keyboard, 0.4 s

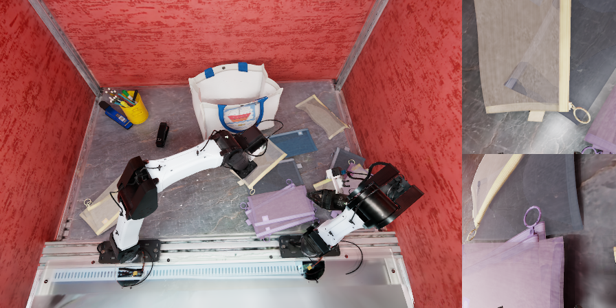R 295 887 294, -71 57 41, 68 71 19, 43. L 43 808 370, 22 96 19, 67 -1 -74, 45. Camera 934, -1 88 47, 100 1 0

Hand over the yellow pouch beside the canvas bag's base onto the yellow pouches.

R> d7 r42 w35 i5 l11 z44 L> f2 s1
